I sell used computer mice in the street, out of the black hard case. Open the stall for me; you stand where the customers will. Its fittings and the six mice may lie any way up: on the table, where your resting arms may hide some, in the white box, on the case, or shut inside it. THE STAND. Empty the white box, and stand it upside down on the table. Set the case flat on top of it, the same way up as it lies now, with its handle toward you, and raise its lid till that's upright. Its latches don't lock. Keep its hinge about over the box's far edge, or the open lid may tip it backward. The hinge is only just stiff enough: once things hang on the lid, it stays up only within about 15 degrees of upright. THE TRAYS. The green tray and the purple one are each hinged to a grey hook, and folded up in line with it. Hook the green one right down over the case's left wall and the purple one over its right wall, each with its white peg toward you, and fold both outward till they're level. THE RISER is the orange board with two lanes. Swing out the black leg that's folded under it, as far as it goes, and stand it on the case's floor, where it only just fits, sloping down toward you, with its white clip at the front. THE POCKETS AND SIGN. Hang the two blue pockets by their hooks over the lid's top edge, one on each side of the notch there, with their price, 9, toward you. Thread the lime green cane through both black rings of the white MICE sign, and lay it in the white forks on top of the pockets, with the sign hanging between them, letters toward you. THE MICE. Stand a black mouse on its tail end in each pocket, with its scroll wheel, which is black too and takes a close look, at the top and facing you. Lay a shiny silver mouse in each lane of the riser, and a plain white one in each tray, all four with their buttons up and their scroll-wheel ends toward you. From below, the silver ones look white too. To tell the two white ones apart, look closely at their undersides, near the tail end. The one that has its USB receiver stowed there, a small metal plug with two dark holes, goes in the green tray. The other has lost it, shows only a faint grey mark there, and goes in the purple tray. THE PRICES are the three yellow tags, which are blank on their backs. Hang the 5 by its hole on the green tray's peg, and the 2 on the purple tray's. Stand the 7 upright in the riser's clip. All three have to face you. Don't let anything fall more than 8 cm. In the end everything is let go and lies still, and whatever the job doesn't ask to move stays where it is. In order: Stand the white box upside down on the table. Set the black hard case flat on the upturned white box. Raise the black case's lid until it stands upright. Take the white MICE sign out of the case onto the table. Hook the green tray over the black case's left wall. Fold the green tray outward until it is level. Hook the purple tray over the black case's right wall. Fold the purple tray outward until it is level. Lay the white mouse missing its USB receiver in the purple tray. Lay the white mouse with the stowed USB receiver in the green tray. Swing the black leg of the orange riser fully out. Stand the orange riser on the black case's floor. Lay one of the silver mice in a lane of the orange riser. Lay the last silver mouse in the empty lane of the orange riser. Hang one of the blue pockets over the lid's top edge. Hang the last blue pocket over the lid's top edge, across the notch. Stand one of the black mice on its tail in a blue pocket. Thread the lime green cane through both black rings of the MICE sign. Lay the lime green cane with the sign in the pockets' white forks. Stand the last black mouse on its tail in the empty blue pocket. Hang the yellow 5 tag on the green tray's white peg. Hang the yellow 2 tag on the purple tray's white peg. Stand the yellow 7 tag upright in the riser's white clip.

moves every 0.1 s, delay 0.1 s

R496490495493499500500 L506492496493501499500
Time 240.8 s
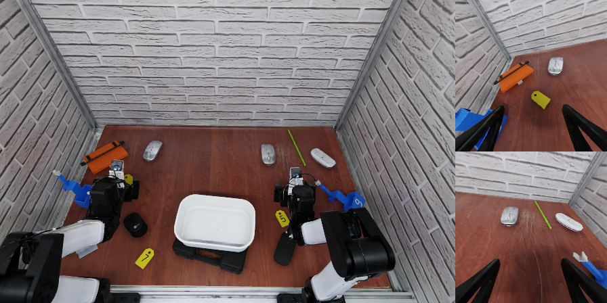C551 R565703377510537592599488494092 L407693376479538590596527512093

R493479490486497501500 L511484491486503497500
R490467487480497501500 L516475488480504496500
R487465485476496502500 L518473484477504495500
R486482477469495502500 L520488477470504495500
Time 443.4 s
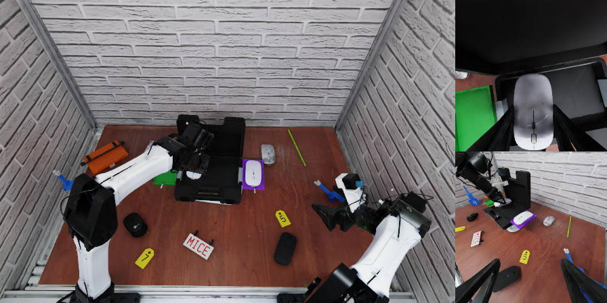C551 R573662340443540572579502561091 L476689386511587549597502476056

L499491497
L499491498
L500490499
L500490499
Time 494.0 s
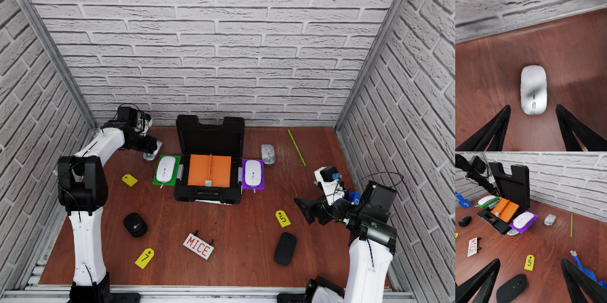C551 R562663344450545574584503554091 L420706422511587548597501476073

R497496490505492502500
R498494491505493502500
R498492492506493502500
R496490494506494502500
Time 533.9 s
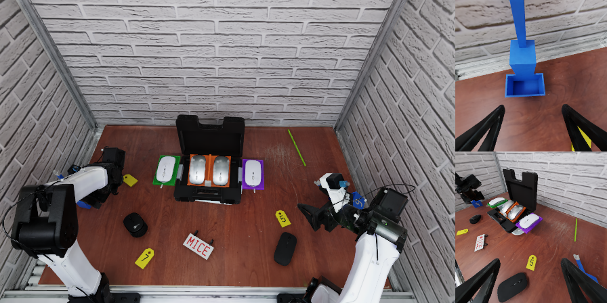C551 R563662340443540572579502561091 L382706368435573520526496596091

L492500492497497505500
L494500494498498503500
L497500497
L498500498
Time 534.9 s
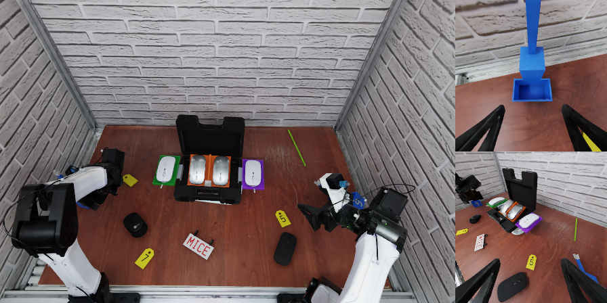C551 R563662340443540572579502561091 L379706366431570516523500597091

L479526505
L479529506
L485523508500503499500
L489517510502504499500
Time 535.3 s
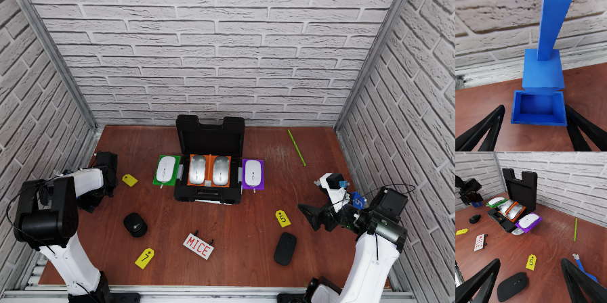C551 R563662340443540572579502561091 L372712366430570512518502598091

L496511510502504498500
L500507508502504498500
L503505506501504498500
L504505505501503498500
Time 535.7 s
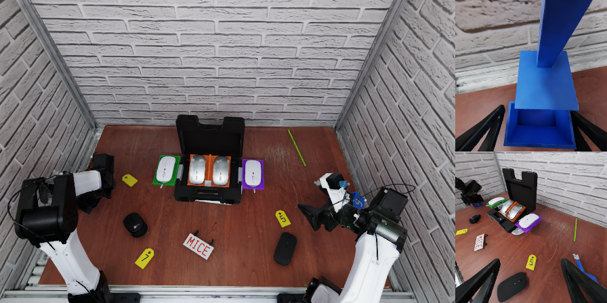C551 R563662340443540572579502561091 L369715367429570513519502598091

L504505503500503498500
L504505502500503498500
L504505501500502498471
L503504501500502498471
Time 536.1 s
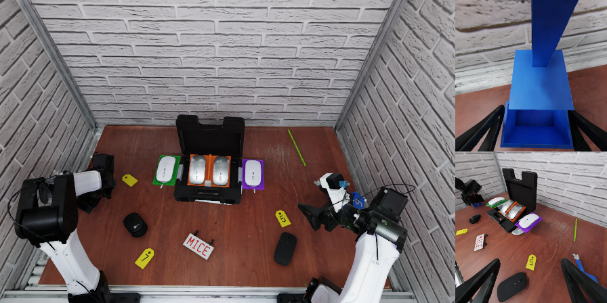C551 R563662340443540572579502561091 L370715367430570514521501598085

L502502502500501499483
L501501501500501499492
L501501501500500499492
L501501501500500499492
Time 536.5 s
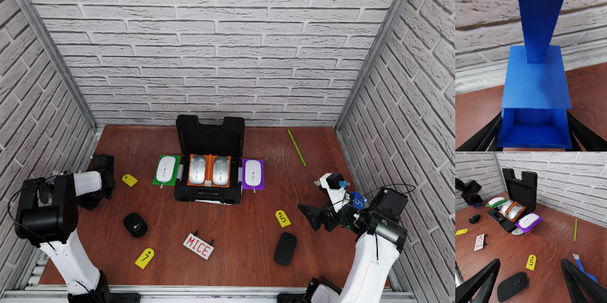C551 R563662340443540572579502561091 L370716368431571515522501598071

L501494501
L501487501
L501471501
L501456501
L500457501
L498463501503499502490
L498477499502499502490
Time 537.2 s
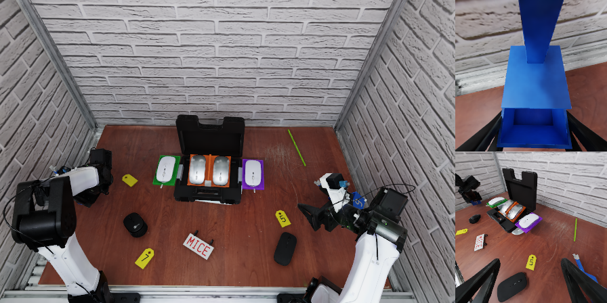C551 R563662340443540572579502561091 L371710369433572515523501597071

L498485498
L498485499502499502490
L498484500502499503490
L497484501503499503490
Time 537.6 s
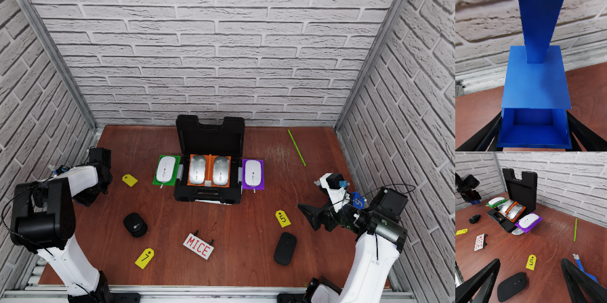C551 R563662340443540572579502561091 L371709368433573514523502597071

L497486502503499503490
L497490502502499503490
L498495501
L498498500
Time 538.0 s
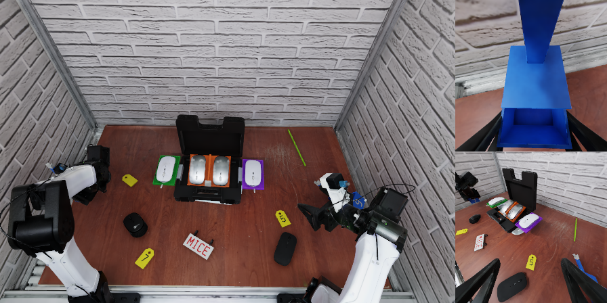C551 R563662340443540572579502561091 L370705368432572516523500597071

hold
hold
hold
hold
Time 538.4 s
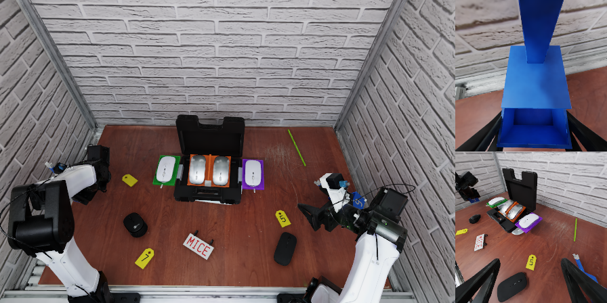C551 R563662340443540572579502561091 L370705368431571515522501598071

hold
L518489506500507499490
L536477512500514499490
L552466516500521499490
L558461518500524499490
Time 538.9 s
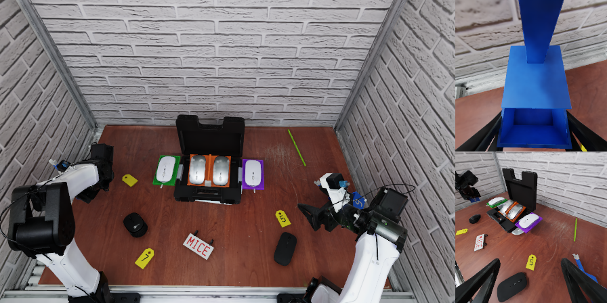C551 R563662340443540572579502561091 L376701370432570520529500596071

L556463515498524499490
L555468513495525498490
L556471513494525498490
L557471512494526498490
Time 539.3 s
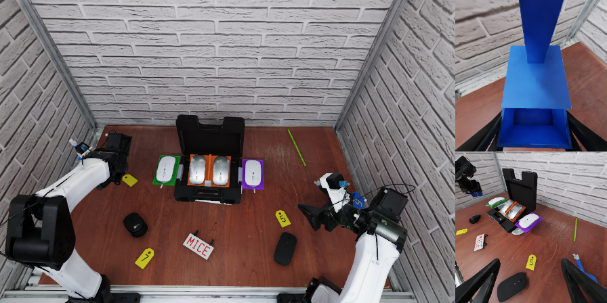C551 R563662340443540572579502561091 L393687377438569538551499586071

L558471512495526498490
L558470512495526498490
L558470512495526499490
L558471513495527499490
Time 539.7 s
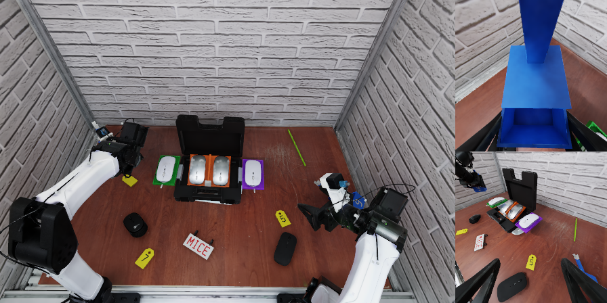C551 R563662340443540572579502561091 L411675383449570551571500571071

L553479512494525499490
L548488511493523500490
L543497510492520501490
L544500510492520501490
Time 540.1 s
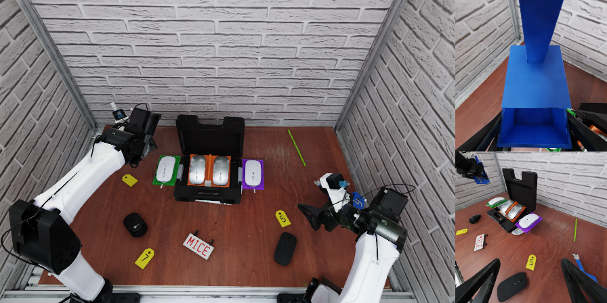C551 R563662340443540572579502561091 L427663387462569562584498554071

L546498511493521500490
L544497512494520500490
L545497512495521500490
L547499513495521500490
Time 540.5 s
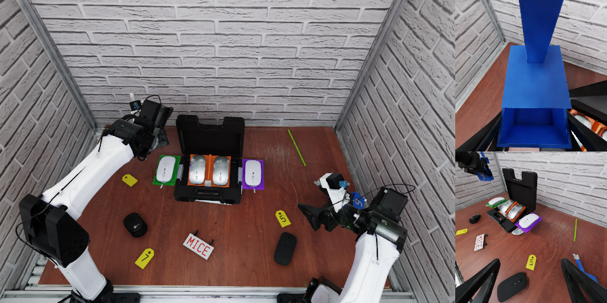C551 R563662340443540572579502561091 L438657390473570566592500539071

L545502512495520500490
L547503513495521500490
L546506512495521500490
L545507512495520500490
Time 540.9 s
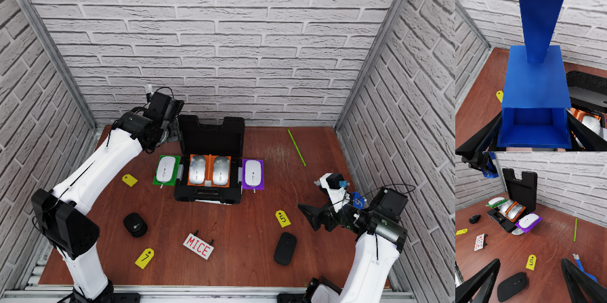C551 R563662340443540572579502561091 L450653394484570569597501523071

L534510508495516500490
L530515507496514500490
L527519506496512500490
L528520507497512499490
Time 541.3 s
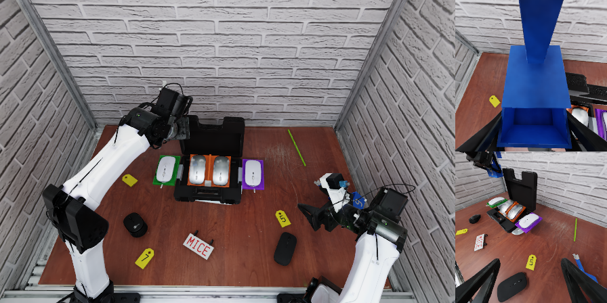C551 R563662340443540572579502561091 L458653396491572569599502511071

L528519509497511499490
L526516510498510498490
L524514510499509498490
L524512510500509497490
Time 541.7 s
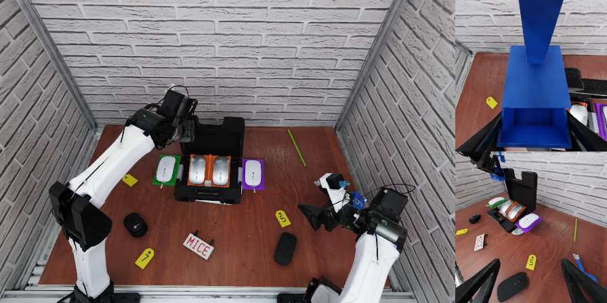C551 R563662340443540572579502561091 L461656396495574568600504504071

L524510510500509497490
L524511510500509497490
L522512509500508497490
L519511508500507497490
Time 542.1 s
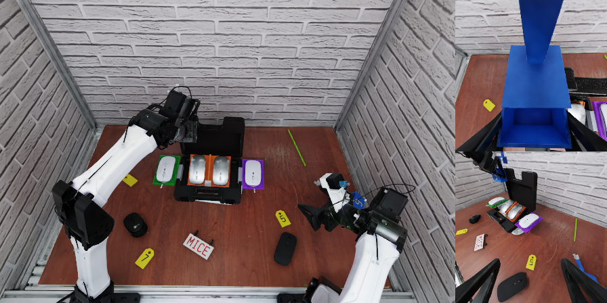C551 R563662340443540572579502561091 L464657397497574568600503500071

L517509507500506497490
L515510507500505497490
L515510506499505498490
L515510506499504498490
